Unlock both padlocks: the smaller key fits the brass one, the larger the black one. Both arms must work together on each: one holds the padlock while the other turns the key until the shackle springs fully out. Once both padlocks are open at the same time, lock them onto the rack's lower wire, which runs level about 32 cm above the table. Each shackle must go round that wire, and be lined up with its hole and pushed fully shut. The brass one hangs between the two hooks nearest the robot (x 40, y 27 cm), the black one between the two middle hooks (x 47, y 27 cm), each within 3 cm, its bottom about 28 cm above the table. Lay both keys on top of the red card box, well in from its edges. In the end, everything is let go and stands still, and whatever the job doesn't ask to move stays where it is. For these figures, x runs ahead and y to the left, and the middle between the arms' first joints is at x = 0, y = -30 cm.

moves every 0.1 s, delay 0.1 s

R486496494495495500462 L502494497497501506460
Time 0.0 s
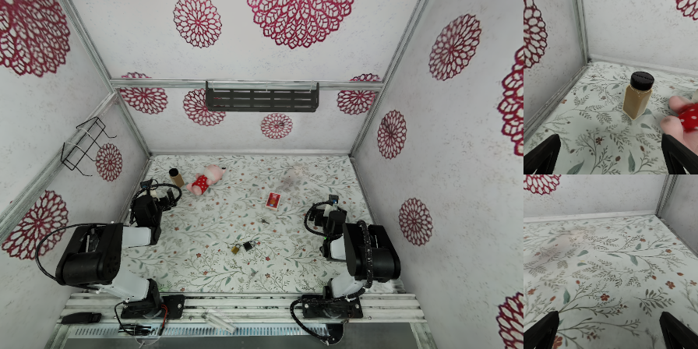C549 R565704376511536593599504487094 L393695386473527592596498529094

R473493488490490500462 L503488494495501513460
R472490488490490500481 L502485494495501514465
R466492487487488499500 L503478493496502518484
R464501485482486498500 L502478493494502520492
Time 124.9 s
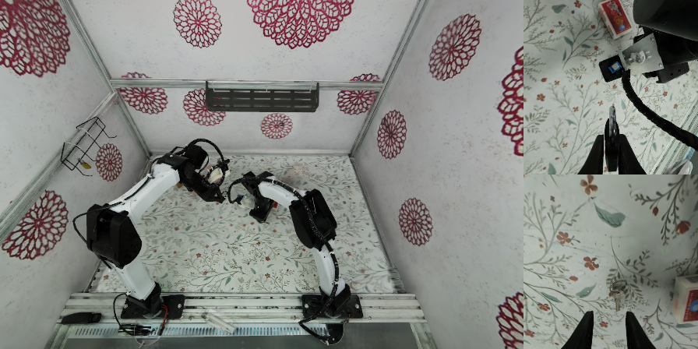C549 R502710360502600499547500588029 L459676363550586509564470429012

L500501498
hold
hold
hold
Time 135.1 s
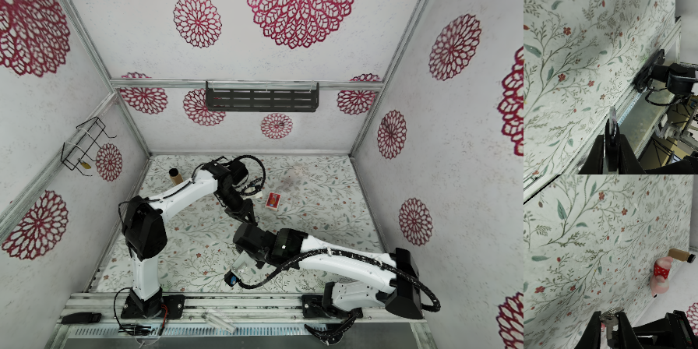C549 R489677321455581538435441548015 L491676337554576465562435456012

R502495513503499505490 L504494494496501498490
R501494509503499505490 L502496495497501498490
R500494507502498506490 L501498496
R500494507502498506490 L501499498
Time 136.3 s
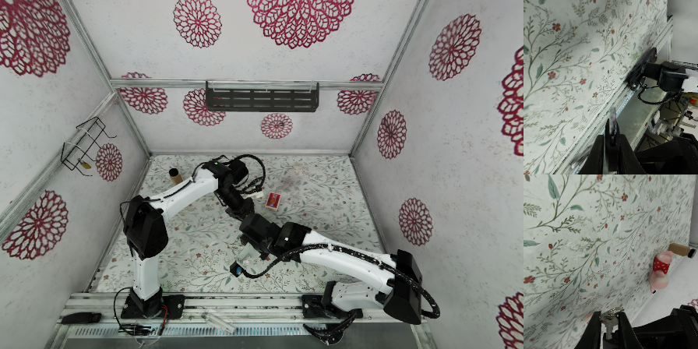C549 R492678328455580540435440547015 L492674336556573461561432459012

R497494499501499505490
R498496499501500503490
R498499500
hold
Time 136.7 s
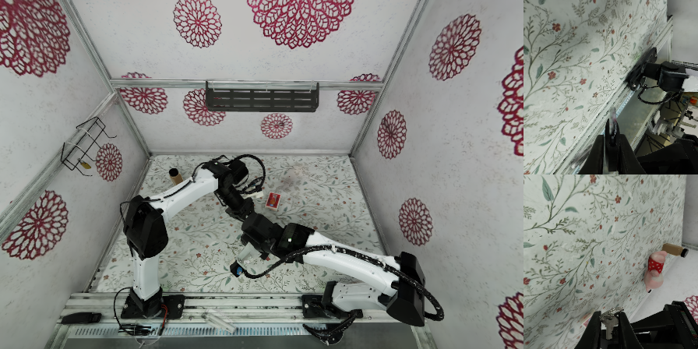C549 R491676328452578541437437545015 L492674336556573461560432459012

hold
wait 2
R501502502
R501503505
R500504506
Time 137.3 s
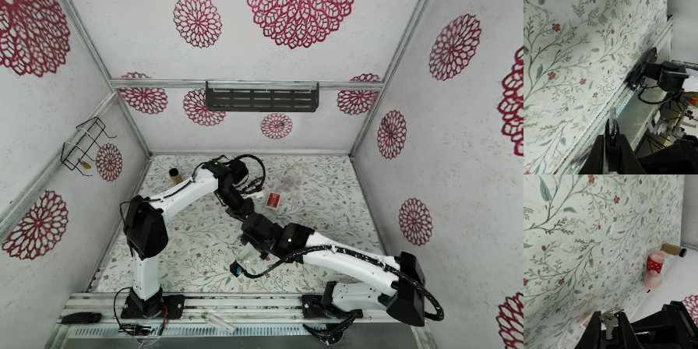C549 R491676328452577541437437545015 L491674336556573461560432459012

R499504508
R499505509
R499507509
R499508506
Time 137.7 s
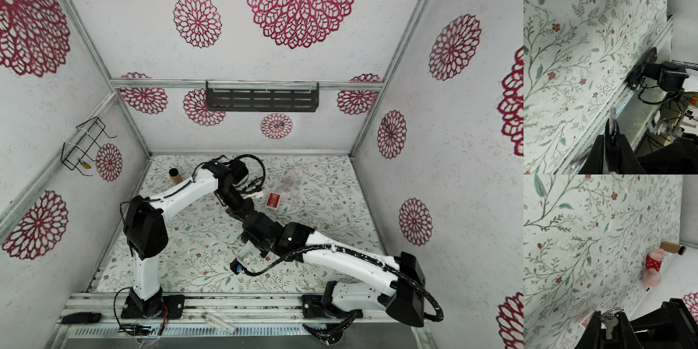C549 R491676330451577542438436545015 L491674336556573461560432459012

R499507503
R498505501
R499504501
R499504501
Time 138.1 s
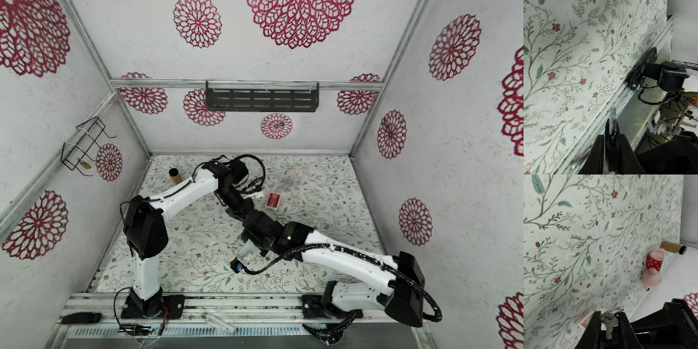C549 R491677331451577542438436545015 L491674336556573461560432459012

R499504501
R500502501
hold
hold
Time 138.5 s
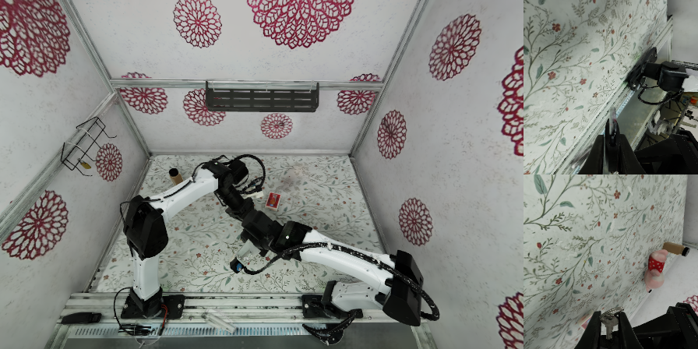C549 R491678331452578541437437545015 L491674336556573461560432459012

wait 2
R501498500
R502497499
R503498500
R503498501
R503498500
R502498499
R502498499
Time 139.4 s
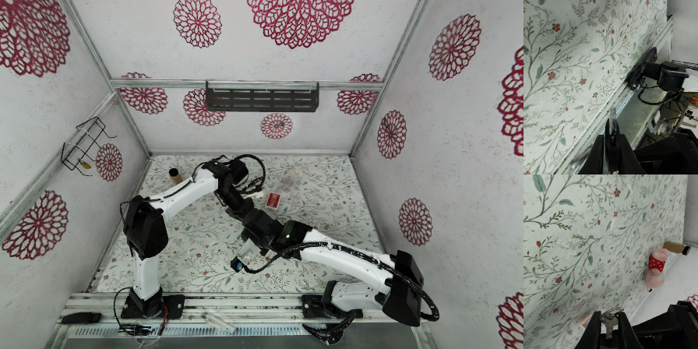C549 R492678331452578541437437546015 L491674336556573461560432459012

R502498499
R502498499
R501498499
R502498499
R502498499
R501498499
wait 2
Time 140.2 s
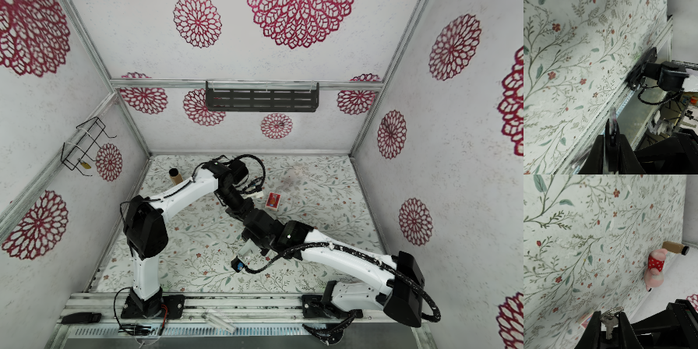C549 R492678331452577541437437545015 L491674336556573461560432459012

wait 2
R499500501
R498501502
R499501503
R499501504
R500501505
R500501505
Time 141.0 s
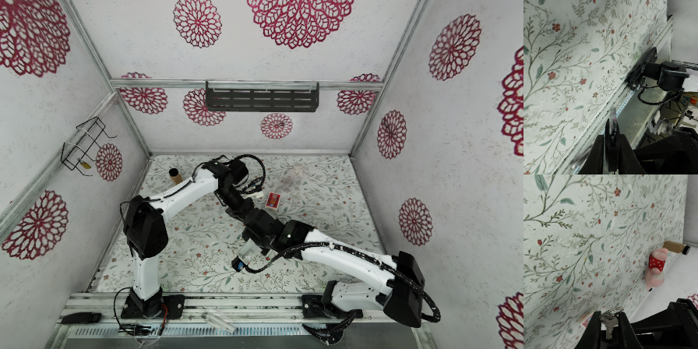C549 R492678332452578541437437546015 L491674336556573461560432459012

R500501504
R500501504
R500501503
R500501503
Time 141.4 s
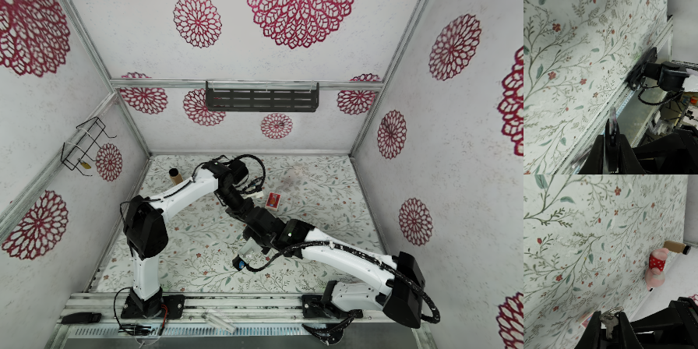C549 R493678332452578540437437546015 L491674336556573461560432459012

R500501503
R500501503
R500501503
R500501503
R500501503
R500501503
R499501502
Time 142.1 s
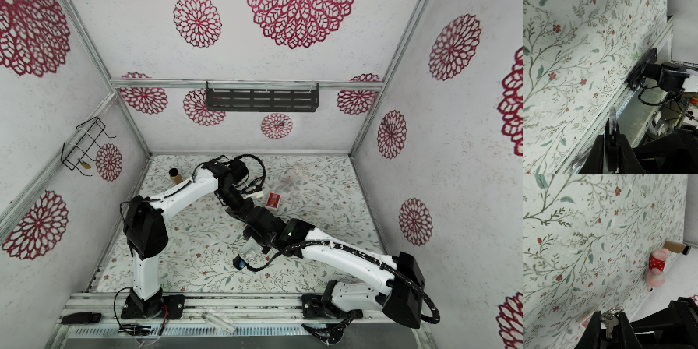C549 R493678332452578540437437546015 L492674336556573462560432458012

R500501502
hold
R500502500
R500502500
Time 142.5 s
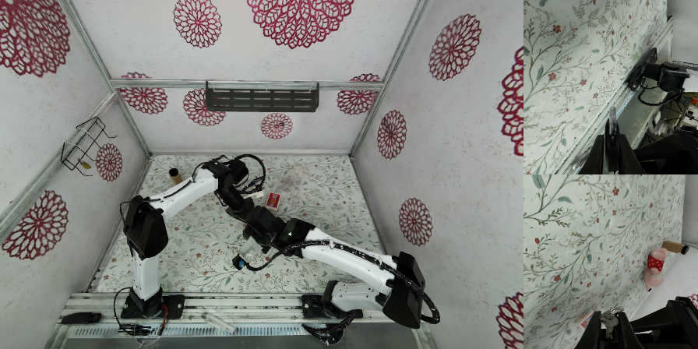C549 R492678333451577540437437545015 L492674336556573462560432458012

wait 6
R500501500
R499502500
R499502500
R499502501
R498501501
R499501501
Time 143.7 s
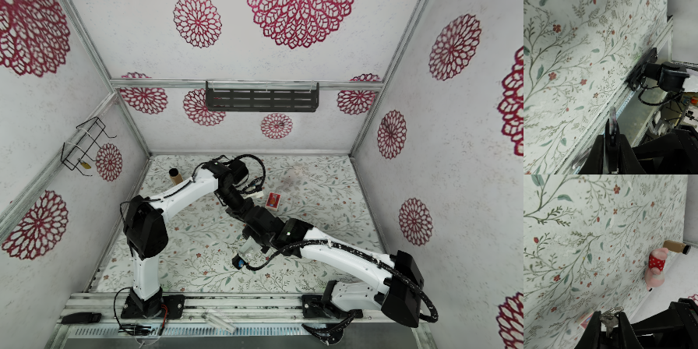C549 R492678333452578541437437545015 L492674336556573462560432458012

hold
R501501501
R502500502
R502500502
R502500502
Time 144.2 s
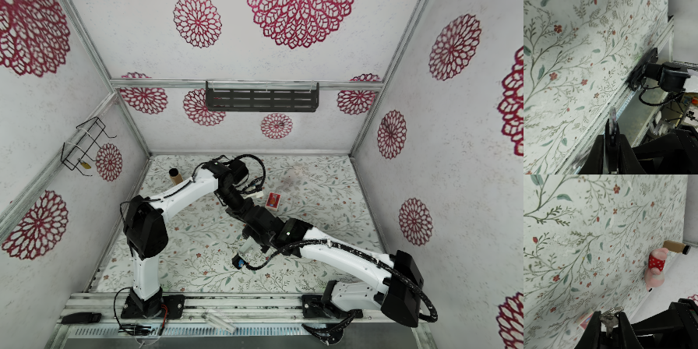C549 R492679334452578541437437545015 L492674336556574462560432458012

R502500501
hold
hold
hold
hold
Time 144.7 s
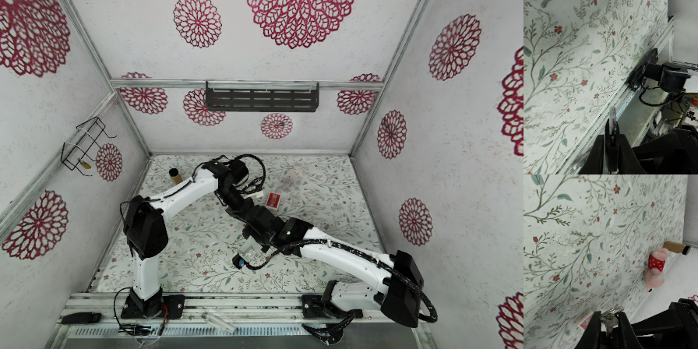C549 R492679334451578540437437545015 L492674336556574462560432458012

hold
hold
hold
hold
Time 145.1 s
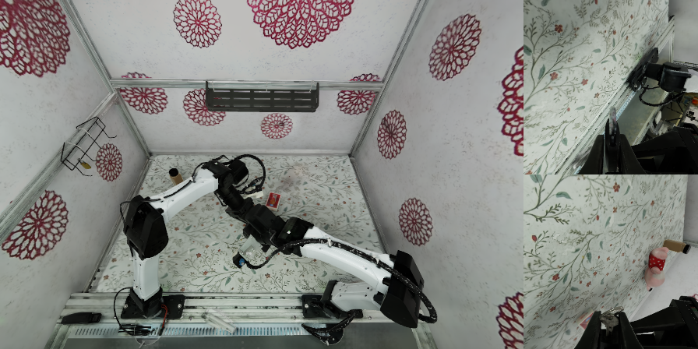C549 R493679335452577541437437545015 L491674336556574462561433458012

R499500497
R499500497
R499499497
R499499497
R499500497
R500500497
R500500498
R501499500
R502499501
R502499501
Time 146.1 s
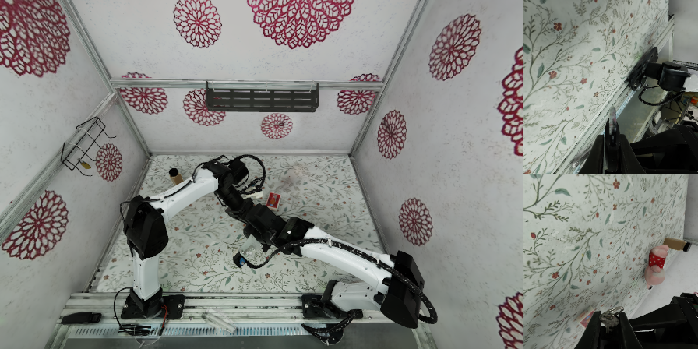C549 R493679335452577542437437545015 L491674336556573461561432459012

R502499500
hold
hold
hold
hold
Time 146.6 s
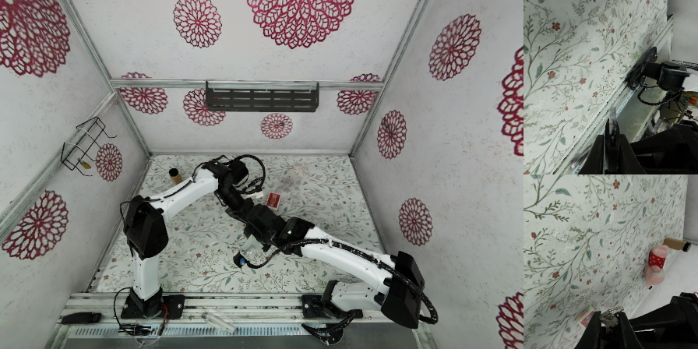C549 R493678335452577541437437545015 L491674336556573461560432459012

hold
hold
hold
hold
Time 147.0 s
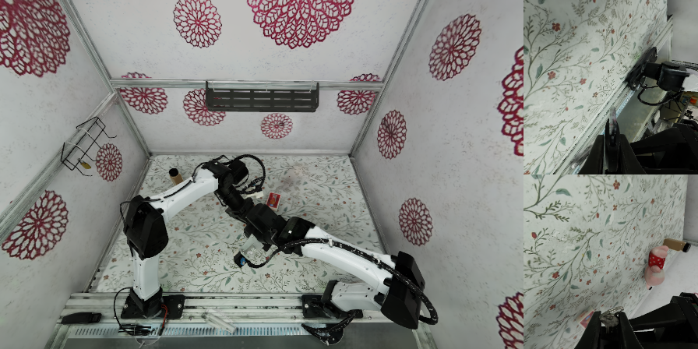C549 R493678335452577541437437545015 L491674336556573461560432459012

R501500502
R502500503
R502499503
R502499503
R501499501
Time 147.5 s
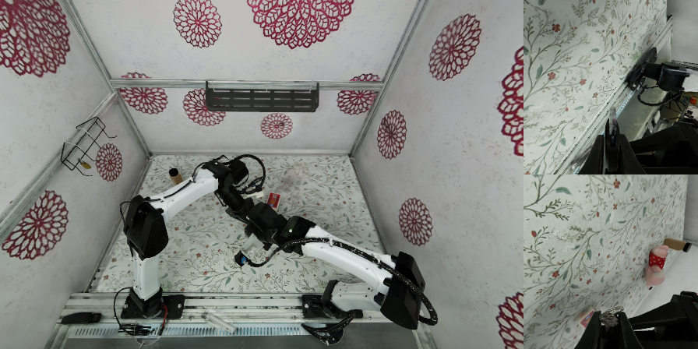C549 R494678336452577541437437545015 L492674336556573461560432459012

R500499500
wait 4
R500499501504500506490 L499500500496500495490
R500498502509500513490 L499500500492500488490
R499498502513500519490 L500500500488500482490
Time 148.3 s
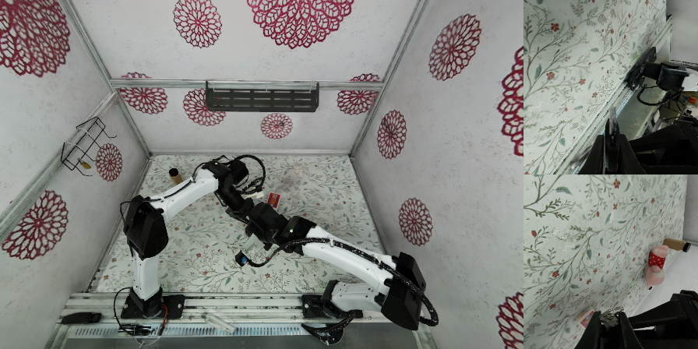C549 R494679335450576541438435544015 L492674335557571460559430460012

R497496505515500521490 L500498502487500479490
R496495507516501521490 L499496505487499478490
R496496507516502521490 L499497505486499477490
R497496507511502515490 L500497505490500482490
